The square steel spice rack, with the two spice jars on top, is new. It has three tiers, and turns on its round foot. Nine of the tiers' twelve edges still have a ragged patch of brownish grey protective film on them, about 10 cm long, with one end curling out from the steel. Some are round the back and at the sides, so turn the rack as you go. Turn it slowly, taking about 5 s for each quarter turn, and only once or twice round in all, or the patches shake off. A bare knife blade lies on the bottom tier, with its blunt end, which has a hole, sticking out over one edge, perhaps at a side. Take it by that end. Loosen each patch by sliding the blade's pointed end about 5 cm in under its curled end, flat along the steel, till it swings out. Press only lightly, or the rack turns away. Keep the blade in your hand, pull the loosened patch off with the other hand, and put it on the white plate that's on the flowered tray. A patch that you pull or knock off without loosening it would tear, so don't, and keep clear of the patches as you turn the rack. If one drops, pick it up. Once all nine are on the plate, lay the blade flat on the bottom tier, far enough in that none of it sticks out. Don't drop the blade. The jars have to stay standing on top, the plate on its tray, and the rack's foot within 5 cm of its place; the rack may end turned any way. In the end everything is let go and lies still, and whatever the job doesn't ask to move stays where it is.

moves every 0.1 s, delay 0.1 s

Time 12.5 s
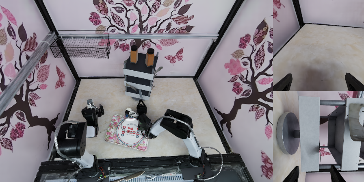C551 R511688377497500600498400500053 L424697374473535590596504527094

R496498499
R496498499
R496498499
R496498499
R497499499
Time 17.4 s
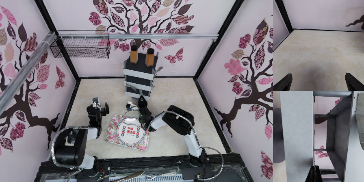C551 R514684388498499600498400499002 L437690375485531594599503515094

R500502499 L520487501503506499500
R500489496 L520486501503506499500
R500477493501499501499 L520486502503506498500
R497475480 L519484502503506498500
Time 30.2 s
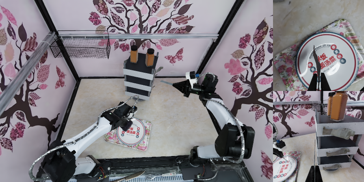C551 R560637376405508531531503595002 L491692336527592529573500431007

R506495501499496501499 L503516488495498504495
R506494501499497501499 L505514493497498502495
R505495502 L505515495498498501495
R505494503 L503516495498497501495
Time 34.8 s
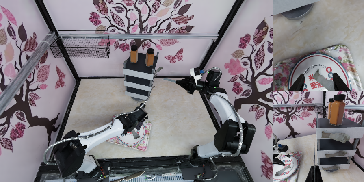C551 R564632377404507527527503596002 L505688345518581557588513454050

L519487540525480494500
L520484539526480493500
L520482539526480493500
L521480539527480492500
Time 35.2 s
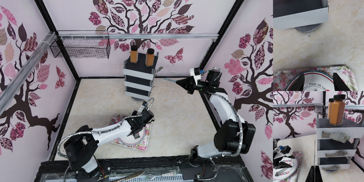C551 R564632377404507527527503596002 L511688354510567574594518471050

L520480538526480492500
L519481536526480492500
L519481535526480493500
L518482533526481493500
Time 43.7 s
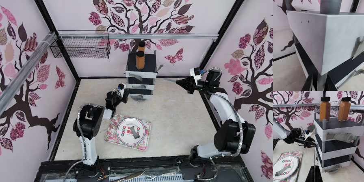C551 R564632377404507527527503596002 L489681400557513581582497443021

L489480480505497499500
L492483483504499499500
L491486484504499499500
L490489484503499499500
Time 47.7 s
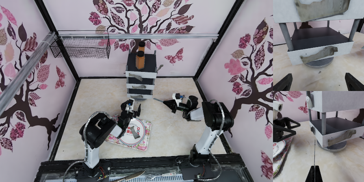C551 R555689378408510537538506592002 L500690377532513594595501468093

R486507502504502500499 L505509501499494499500
R483499503504501501499 L504507502499494499500
R480498503503501501499 L506507501499495499500
R483500504 L506507501499495499500
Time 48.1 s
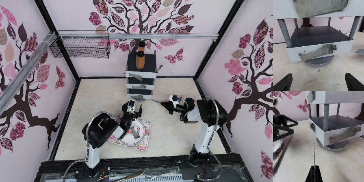C551 R551693378408509538538503592002 L501691376528513595596501472093

R486499505 L506508501499496500500
R489498506 L504509501499496500500
R489498505 L504508501499497500500
R489499505 L505508501499497500500
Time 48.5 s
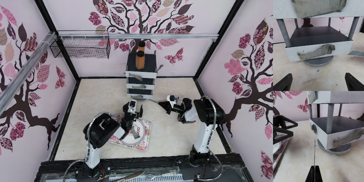C551 R547693379408509538538503592002 L502691376526513596596501474093

R489499504 L505507501499497500500
R490500503 L505508501499497500500
R493500502 L504508501
R496500502 L504508502
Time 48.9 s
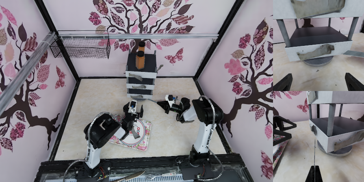C551 R544693380408509538539502592002 L503691375525512596597501475093

R497499502 L504507502
R497499501 L504507502
R497499500 L503507501
R498500500 L500505500
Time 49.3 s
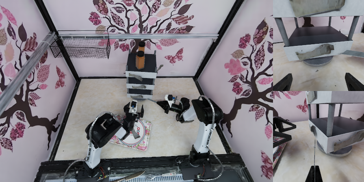C551 R544693380408508539539503592002 L504692375524513596597501476093

L500503500
hold
hold
hold
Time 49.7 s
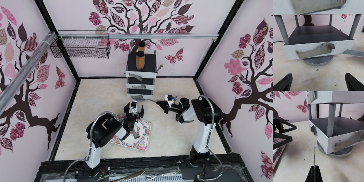C551 R543693380408508539539503592002 L504692376523513596597500477093

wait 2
R498500503 L503507507
R497501506 L506512515498501501500
R496502509499499500499 L508508522
R496504509 L508500524500501500500
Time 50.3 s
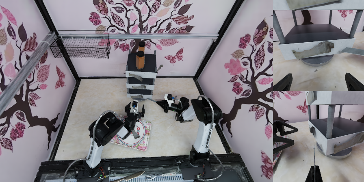C551 R543692382408508539539502592002 L506695378523514596597501477093

R494506509497498499499 L503496517
R491508507496497499499 L500500509
R488507505496497499499 L498504502
R487507504497497499499 L498505501
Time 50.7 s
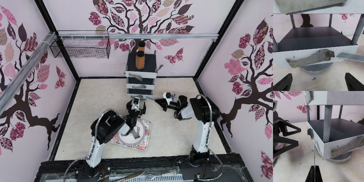C551 R541692385407507536537502593002 L508693383523512597597500477093

R487506504497497499499 L498504501
R487506504497497499499 L498503501
R486506504497497499499 L498503501
R486505504497497499499 L498502501
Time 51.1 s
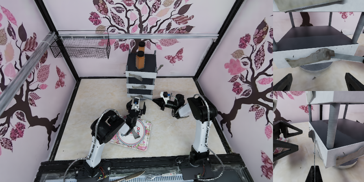C551 R536693386406508532533502595002 L507694383523513596597500477093

R485505503497497499499 L499502500
R485505502497497499499
R484505501498496499499
R484504501498496499499
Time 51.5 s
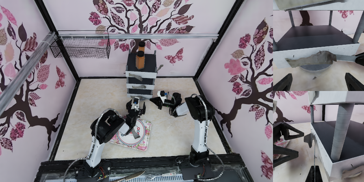C551 R530692387404507528529502596002 L507694383524513596597500476093

R486501500499497499499
R489498498499497499499
R494499498
R497499496500499499499
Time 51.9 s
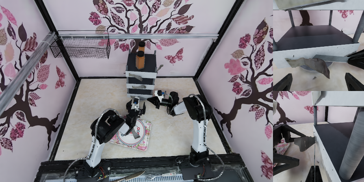C551 R526692387403507525525501597002 L507694383524514596597500476093

R498497494
R499496494
R499498492500499500499
R500500491
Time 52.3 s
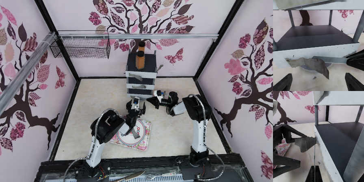C551 R525692387403508524524502597002 L507694383524514596597500476093

R499502489499499499499
R499501490
R500499493
R501498495
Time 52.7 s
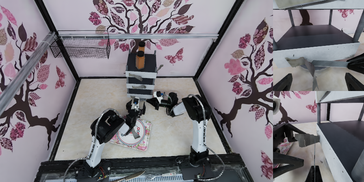C551 R524693385403508523523503597002 L507694383524514596597501476093

R502497496
R502497496
R502497496
R501496497
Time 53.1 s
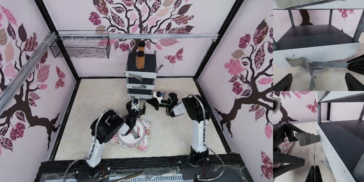C551 R524694384403509523523503597002 L507694383524514596597501476093

R501496498
R500498499
hold
hold
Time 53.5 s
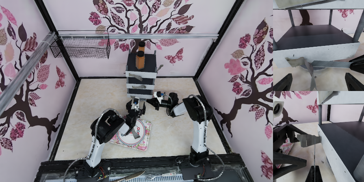C551 R524692384403508523523503597002 L507694383524514596597501476093

hold
hold
hold
hold
L496495501501500499460
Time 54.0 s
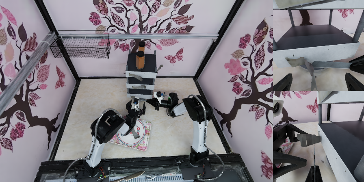C551 R524693384403509523523503597002 L507694383524514596597501476093

L493491502502500498460
L488490504502500498460
L486488505502500498460
L486487505502500498460
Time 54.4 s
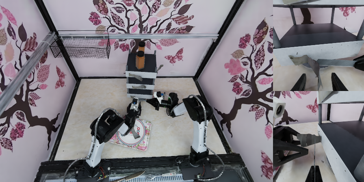C551 R524693384403509523523503597002 L504696383523515596597501477035

L487485505503501498476
L493483502503501498493
L496484501503501498495
R514495498501499501499 L499483501503500498495
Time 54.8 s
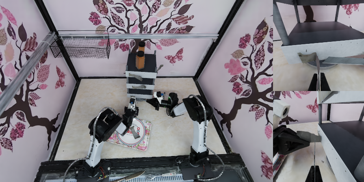C551 R524693384403509523523503597002 L500697384522516596597501477006

R529490496 L500482500503501498500
R539485495503499501499 L500482500504501498496
R545479496503500501499 L500481493503501498496
R543480494502500500499 L501481486502501499496
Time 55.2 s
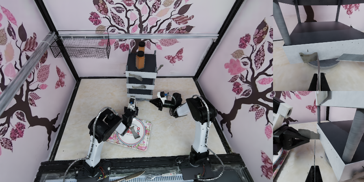C551 R532690383403508525525503597002 L500697384522516596597501477005

R540484491500499500499 L501481481501502499496
R533479490499501500499 L502477477496503501496
R528473490498502500499 L501478473492505504496
R523467491498503500499 L500479472488506505496
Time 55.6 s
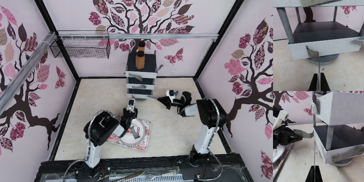C551 R545683382405507529529500596002 L499693378524519595597502475005

R517473493498503500499 L498486467484507508496
R512484495497502500499 L496496462479509511496
R509495496494502500499 L491506457475510512496
R509496498494502500499 L487511456474511513496
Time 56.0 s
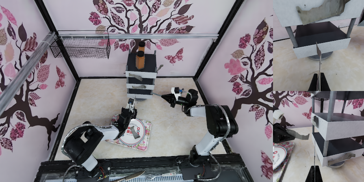C551 R549672380406506533532498595002 L498684369529529591595505468005

R509492498496502500499 L484518456472511514496
R510489498498503501499 L483520457472511514496
R510488499498503501499 L481516458473510514496
R510489499498503500499 L480509460475510513496
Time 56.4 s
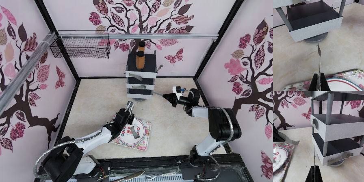C551 R551669379406507534534499594002 L494687357533553578590507457005

R507492501496503500499 L480505460476511512496
R504494503496503500499 L479504460476511512496
R499498506496503501499 L479505459476511512496
R496499509496503501499 L480504457476511512496
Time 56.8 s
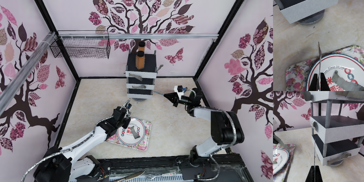C551 R552666378407507536536500593002 L488689348532573561585507448005

R493496510497502501499 L480504457476511512496
R490495509 L479502458476511512496
R489493510 L483507459477511511496
R490494510499502501499 L487512460478511511496
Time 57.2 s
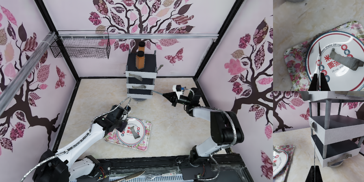C551 R550666379407508537537501593002 L482691338527587541579505439005

R493496510 L491512468482508508496
R496497509 L499511478489505505496
R498496509 L506508487495503501496
R497495509 L509508492
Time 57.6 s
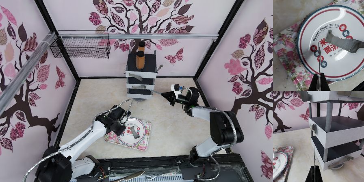C551 R547665380408508538538502593002 L480696330521595525574501433005

R497495508 L508510494
R497496508 L507509495
R498497508 L506506497
R498497508 L506505497
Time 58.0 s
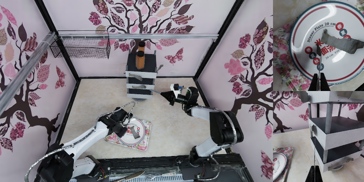C551 R547665380408508538538501592002 L482699329522595523572501431005

R498497507 L505506497
R498497507 L505506497
R498498507 L503505497
R499498507 L501502498
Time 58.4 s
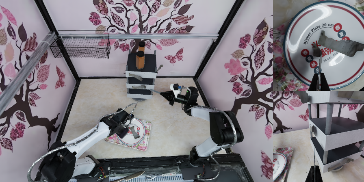C551 R546664380408508538538501592002 L484702329522595523572500431005

R499498507 L500500498
R500498507 L500499497
R500498507 L499499497
R500499506 L499499496
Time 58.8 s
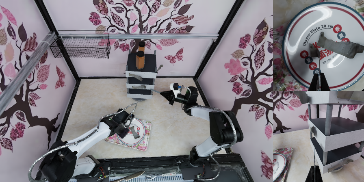C551 R546664381408508538539501592002 L485702329523594523572500431005

R500500503 L498499497
L498499497
L498499497
L498499497
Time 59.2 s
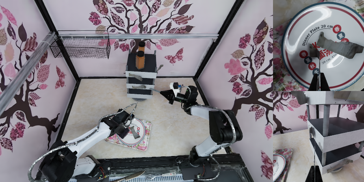C551 R546664382408508538539502592002 L485702329523595523573499432005

L498499498
L499498499
L499498500
L500498501
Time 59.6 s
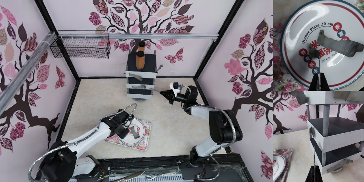C551 R546664382408508538539503592002 L484703328522595522573499432005

L500498501
hold
hold
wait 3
L500500501500501500540
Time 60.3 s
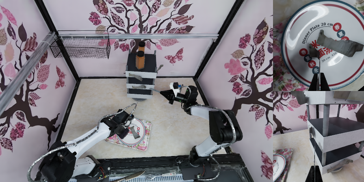C551 R546664382408508538539503592002 L484702328522595523573499432005

L500500500500501500540
L501500500500501500540
L501500500500501500540
L501500500500501500540
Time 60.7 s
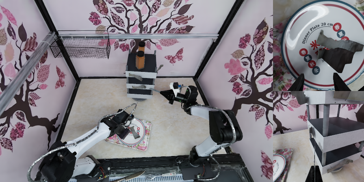C551 R546664382408508538539503592002 L484702328522595523573499432060

L501500500500500500524
L501500500500500500508
hold
hold
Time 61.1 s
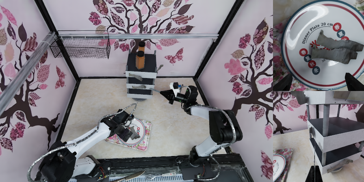C551 R546664382408508538539503592002 L484702328522595523573499432093

hold
hold
hold
hold
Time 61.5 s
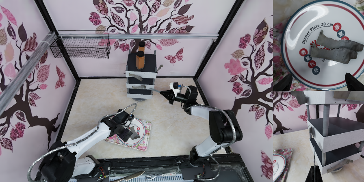C551 R546664382408508538539503592002 L484702328522595523573499432093

L500485501
L500470502502499499500
L501457503503499499500
L505455512508496496500
L507461518512494494500
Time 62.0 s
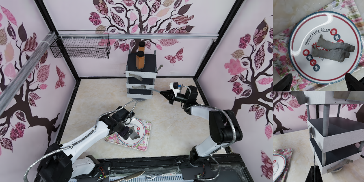C551 R546664382408508538539503592002 L486693330524594526573500432093

L506474517511493494500
L510478524514492492500
L515476533519490490500
L519476539522489488500
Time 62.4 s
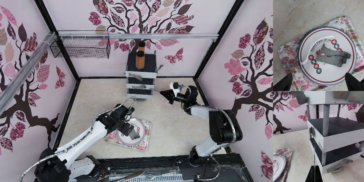C551 R546664382408508538539503592002 L487686334527589536577503436093

L520477541523488487500
L518480541523487487500
L517480541523487487500
L518479542524487486500
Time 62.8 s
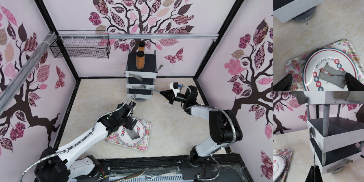C551 R546664382408508538539503592002 L493681344531577556583507444093

L518478542524487486500
L518477541525488486500
L517474541526488485500
R499503504499500499499 L517473540526487485500
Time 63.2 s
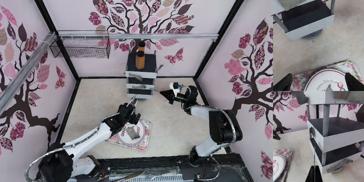C551 R546664382408508538539503592002 L498677355532561573588509454093

R498506508498500499499 L516472540526487484500
R494506510498499500499 L516471539526488484500
R491507510498498500499 L514470537526488484500
R487504507499497500499 L515471539525488484500
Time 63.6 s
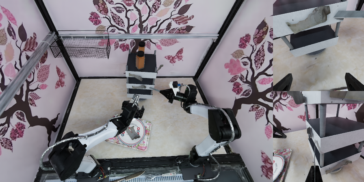C551 R545664384408508537538503593002 L503674366529541587593508465093

R487500507500497500499 L515471541524489485500
R486500506500497500499 L513470542520492487500
R486502506 L511464543517495488500
R485504506499498499499 L506465530513497491500
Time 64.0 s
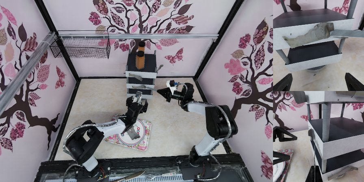C551 R540664386406508533533503594002 L509673377525525594596505473093

R485505506499498499499 L500474518510498493500
R484505505499497499499 L500486507506499496500
R484505504499497500499 L500492504504499498500
R483504504499497500499 L500494504503499499500
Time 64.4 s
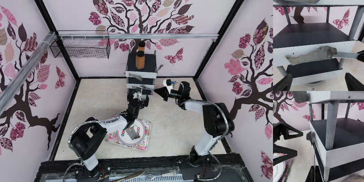C551 R535664387405508529529504596002 L510666382524516596597501476093

R482502503500497500499 L500495504503499499500
R485497500501497500499 L500495504
R488494497502497500499 L499495503
R493496497 L499495502
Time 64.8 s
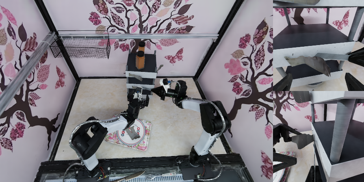C551 R530664388404508525526503597002 L510666383524515596597501476093

R495497495 L498497502
R496497492 L499499501
R497496491501499500499
R497498490
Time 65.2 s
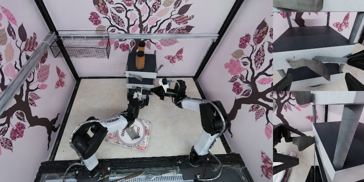C551 R529663387403508524525503597002 L510665383523513596597500476093

R497500489500498500499
R497503488
R498503489
R498502490
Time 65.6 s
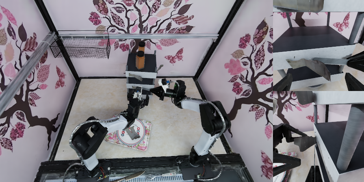C551 R528664386403508524524503597002 L510665383523513596597500477093

R499499491
R499499491
R499499492
R499498492
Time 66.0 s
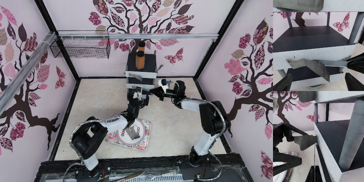C551 R528665386403508523524504597002 L510665383523513596597500477093

R499497493
R500496496
R500498498
hold
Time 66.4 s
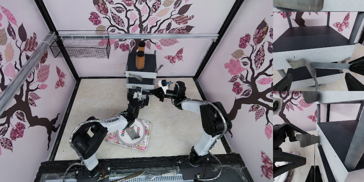C551 R528664384403508523523503597002 L510665383523513596597500477093

hold
hold
hold
L496497500500501499460
